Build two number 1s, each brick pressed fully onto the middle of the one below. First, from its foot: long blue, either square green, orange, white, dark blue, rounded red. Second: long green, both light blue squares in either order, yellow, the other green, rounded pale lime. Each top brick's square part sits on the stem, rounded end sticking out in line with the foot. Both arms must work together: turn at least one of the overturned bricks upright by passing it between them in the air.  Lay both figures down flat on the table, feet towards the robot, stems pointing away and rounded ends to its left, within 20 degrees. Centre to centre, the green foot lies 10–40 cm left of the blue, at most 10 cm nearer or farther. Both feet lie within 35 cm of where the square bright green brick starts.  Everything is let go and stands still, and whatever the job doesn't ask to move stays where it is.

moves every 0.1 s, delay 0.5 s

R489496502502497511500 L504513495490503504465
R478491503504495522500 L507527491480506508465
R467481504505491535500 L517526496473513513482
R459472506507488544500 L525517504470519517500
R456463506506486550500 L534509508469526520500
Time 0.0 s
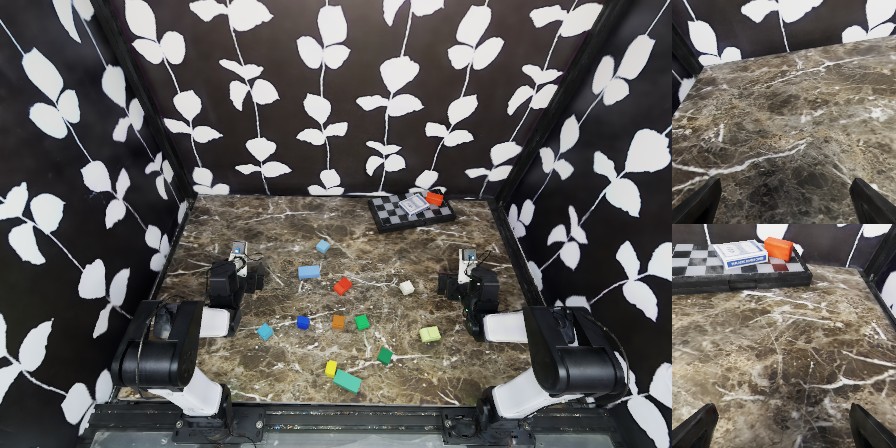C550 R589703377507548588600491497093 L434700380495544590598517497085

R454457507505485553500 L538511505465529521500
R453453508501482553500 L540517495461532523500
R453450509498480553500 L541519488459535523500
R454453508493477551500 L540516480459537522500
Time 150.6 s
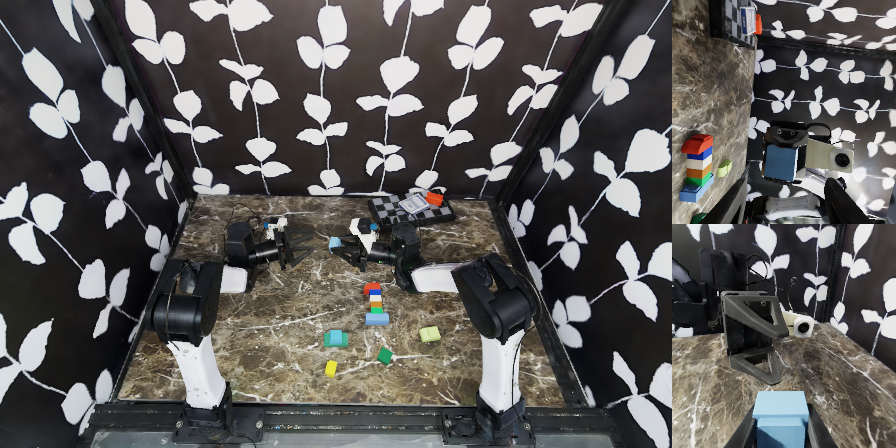C550 R499674378403511524524499597031 L481675379592505540500401511060

R526533449492497452490 L491484498508495501500
R528531443492497449490 L495486500507497501500
R530531439491496446490 L496488500506498501500
R528529438491496446490 L496488500507499501500
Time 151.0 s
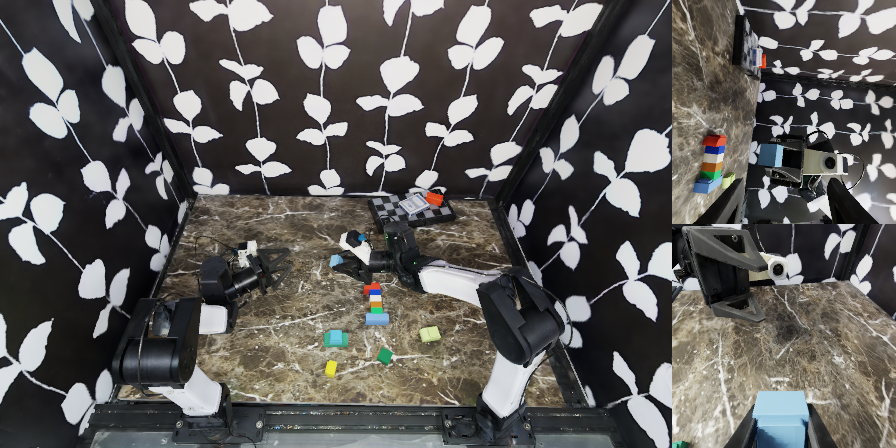C550 R500684365412544517519499598031 L470677368581505559499400510060

R526528440492495446490 L497488500507499501500
R513534453494495458490 L497489499506499501500
R502535465496495469490 L499491499505500500500
R510532479497499479490 L499495499503500500500
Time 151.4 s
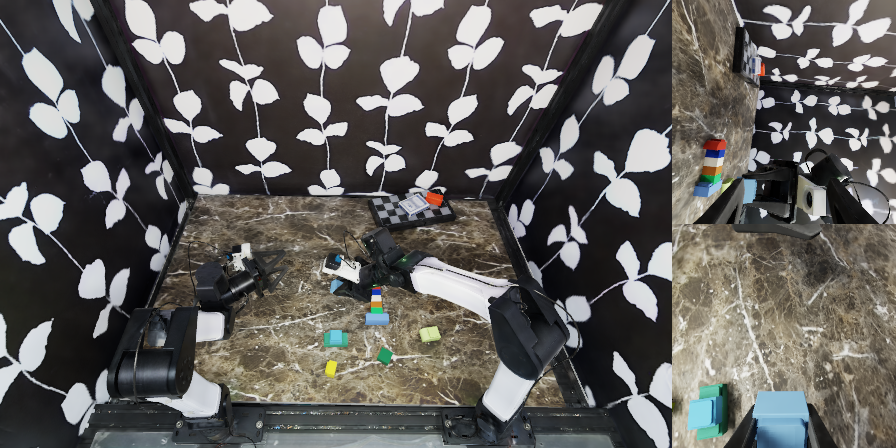C550 R501691350438578509512498599031 L468676367579504561499400508060

R517527488497502485490
R521516494497503490490
R519511495497503492490 L500503500
R517510494497503493490 L500502500
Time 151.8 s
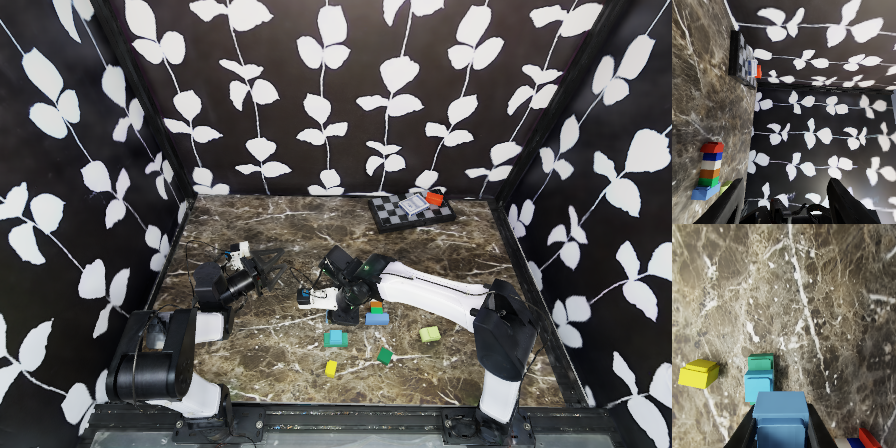C550 R496699334471596502499497600031 L468673367578502562499400504060

R517509494497502493490 L500502501
R517509494497502493490 L500503501
R516509494497502493490 L500503501
R515508494497502494490 L500502501
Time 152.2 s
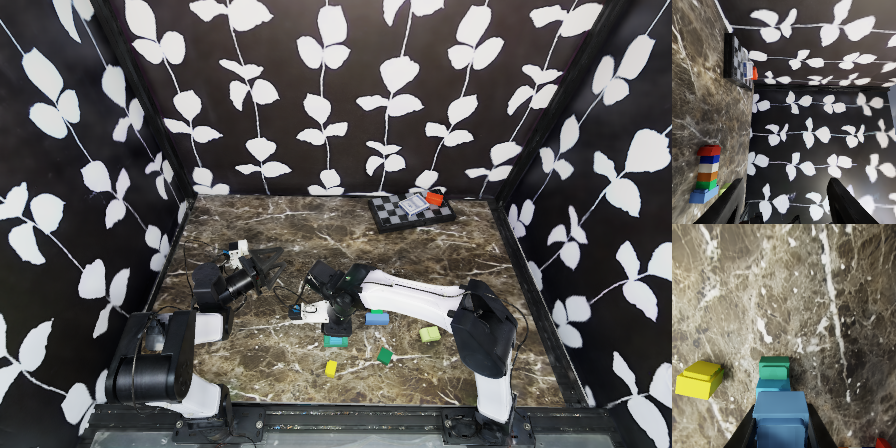C550 R496703333477597502498497600031 L467672367578501562499400502060

R510505496498502496490
R506503498
R502500500
hold
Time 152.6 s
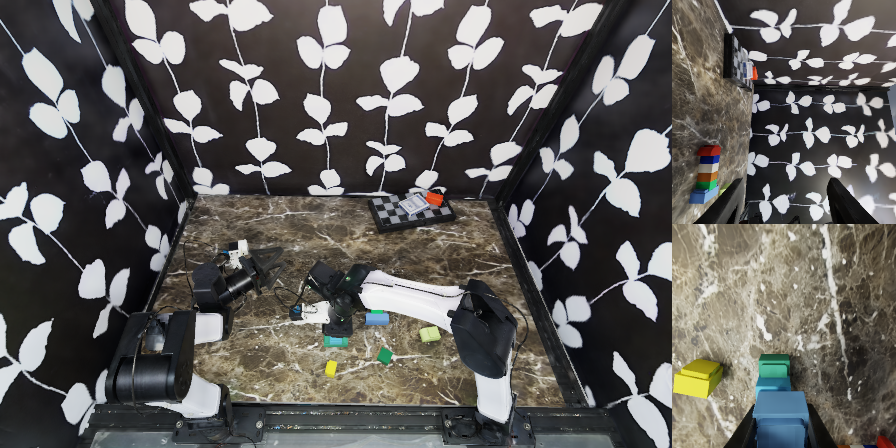C550 R498704332480598502498498600031 L467672367578501562499400502060

hold
hold
hold
R498502500500499501490
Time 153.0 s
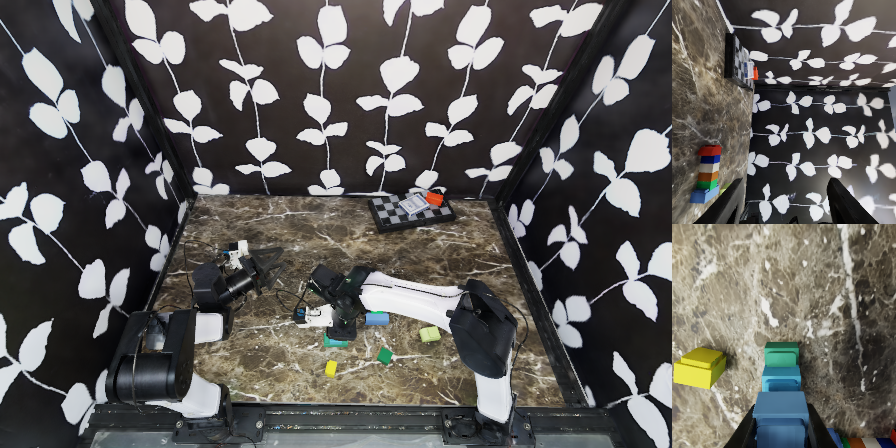C550 R501705331484599500500500600031 L467673367578501562499400502060

R496504499500498501490
R495506499500497502490
R495506499
R496505499
R495503499
R495502500
R495502500
R495501499
R496501499
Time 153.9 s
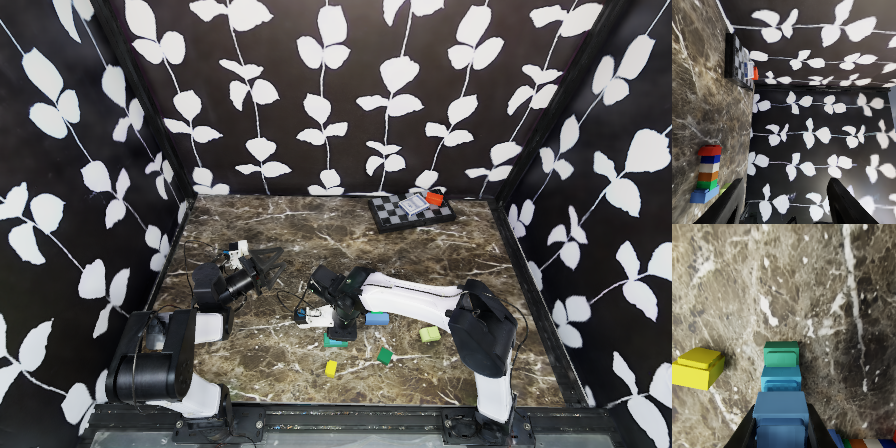C550 R501706331484599500500500600031 L467673367578501562499400502060

R497501499
R498500498
R499500498
hold
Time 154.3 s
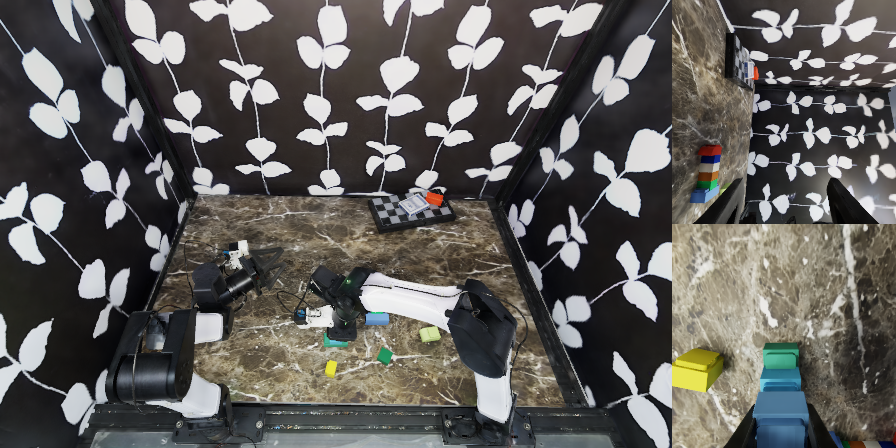C550 R501707331483599500499499600031 L467673367578501562499400503060

hold
hold
R501503500500501499490
R501506500500501498490
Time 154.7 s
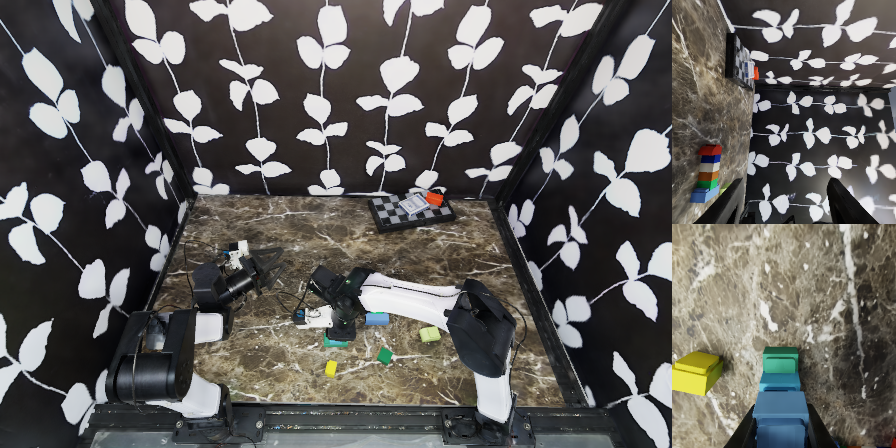C550 R500707331482598500498500600031 L467673367578501562499400503060

R502508500499501497490
R502509500499501497490
R502506500
R502506500
R506509498498501496490
R509512497498501494490
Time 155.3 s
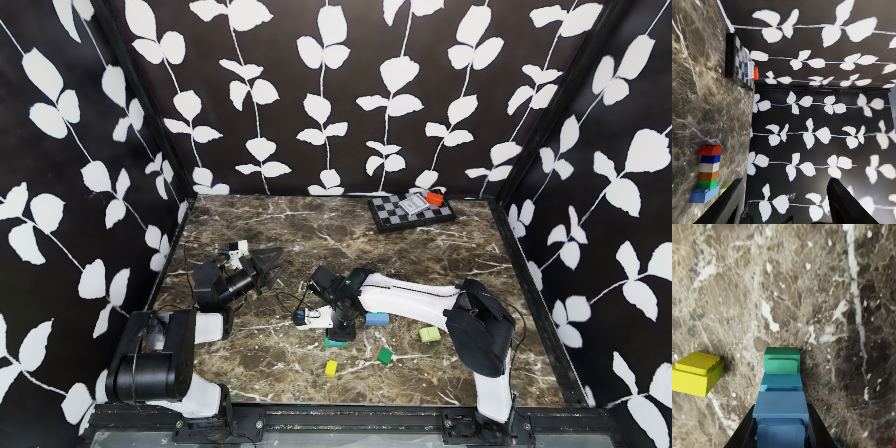C550 R500708331483599499498501600031 L467673367578501562499400503060

R511514495497501493490
R511514495497501493490
R513513495497501493490
R515515493496501492490
R517517492496501491490
R519519491495501489490
